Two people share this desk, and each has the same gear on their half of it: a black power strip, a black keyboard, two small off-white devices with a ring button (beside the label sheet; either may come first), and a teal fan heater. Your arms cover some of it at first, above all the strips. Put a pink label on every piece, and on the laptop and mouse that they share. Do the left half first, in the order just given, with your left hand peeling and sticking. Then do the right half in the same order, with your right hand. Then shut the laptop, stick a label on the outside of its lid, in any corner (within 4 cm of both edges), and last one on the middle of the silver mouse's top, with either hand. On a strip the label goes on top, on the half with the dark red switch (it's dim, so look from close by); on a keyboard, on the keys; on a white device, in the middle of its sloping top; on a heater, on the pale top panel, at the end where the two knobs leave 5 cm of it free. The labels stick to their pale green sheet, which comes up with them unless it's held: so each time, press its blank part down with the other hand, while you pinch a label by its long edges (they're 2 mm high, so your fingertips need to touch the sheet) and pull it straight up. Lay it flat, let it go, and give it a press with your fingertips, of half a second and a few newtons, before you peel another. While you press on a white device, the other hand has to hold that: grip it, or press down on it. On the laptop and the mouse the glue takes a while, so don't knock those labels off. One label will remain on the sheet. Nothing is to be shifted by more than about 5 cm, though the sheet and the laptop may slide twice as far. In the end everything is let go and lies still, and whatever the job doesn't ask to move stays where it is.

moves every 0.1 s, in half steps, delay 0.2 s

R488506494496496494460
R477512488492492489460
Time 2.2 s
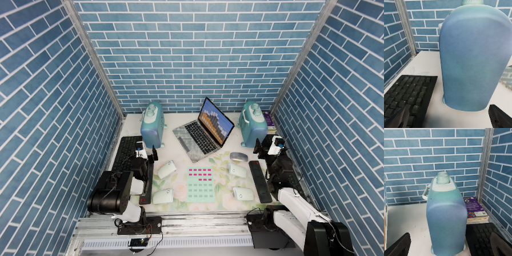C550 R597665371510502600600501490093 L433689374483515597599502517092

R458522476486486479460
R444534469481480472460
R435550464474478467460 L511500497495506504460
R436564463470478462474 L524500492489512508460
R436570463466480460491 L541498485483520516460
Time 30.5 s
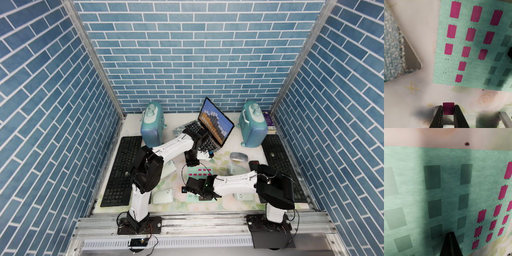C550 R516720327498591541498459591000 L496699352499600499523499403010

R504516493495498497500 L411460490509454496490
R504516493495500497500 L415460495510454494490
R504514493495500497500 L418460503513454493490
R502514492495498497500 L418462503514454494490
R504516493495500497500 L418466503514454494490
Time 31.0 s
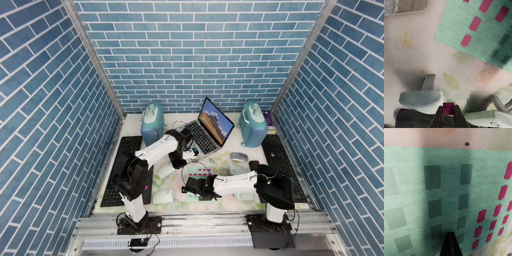C550 R516720327498591541498459591000 L480698348497600495545497411010

R504516493495500497500 L416468502513454496490
R504514493495500497500 L417470504515454497490
R504514493495500497500 L416472506515456497490
R504516493495500497500 L416474506515456497490
R504516493495500497500 L414476510515456497490
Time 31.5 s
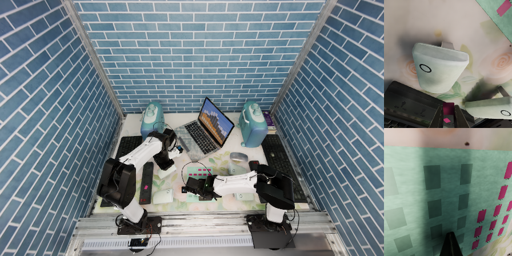C550 R516720327498591541498459591000 L461698345498600495568497427010

R504516493495500497500 L415478512514456498490
R504516493495500497500 L416482515514458498490
R504514493495500497500 L415482517513458500490
R504516493495500497500 L415484517515458501490
R504516493495500497500 L416486520515460501490
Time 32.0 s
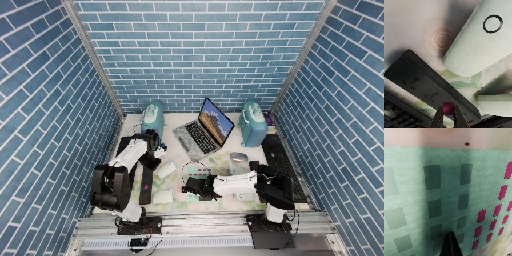C550 R516720327498591541498459591000 L444700345500600495585497448010

R504514493495500497500 L415488521514460503490
R504514493495498497500 L412490522513460502490
R504516493495498497500 L412494522510460503490
R502516492495498497500 L410496521510460503490
R503516490495498497500 L410494526512460504490
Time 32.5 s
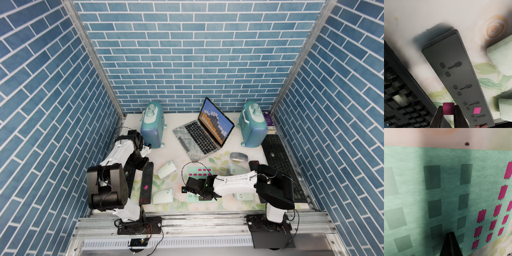C550 R516720327498591541498459591000 L430702346501600497595498468010

R503516490495498497500 L408490531513458505490
R504514493495500497500 L410488535514460507490
R504516493495500497500 L417488534514462507490
R504516493495500497500 L431484530514468507490
R504514493495500497500 L441484528512472506490
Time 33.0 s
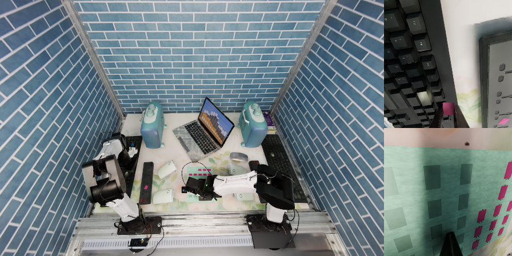C550 R516720327498591541498459591000 L415707347502600495600497491010

R504516493495500497500 L448482527512476508490
R504516493495500497500 L453482525512478508490
R504516493495500497500 L457482523512480508490
R504516493495500497500 L460478522512482508490
R504516493495500497500 L462480521512482508490
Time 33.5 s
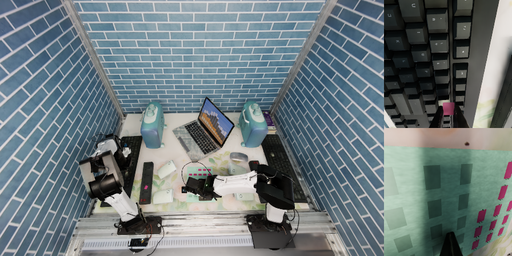C550 R516720327498591541498459591000 L408710348503600496600498503010

R504516493495500497500 L465482520512484508490
R504516493495500497500 L467484521510482507490
R504516493495500497500 L468486519510484507490
R504514493495500497500 L473482518510486507490
R504516493495500497500 L473476518510488507490
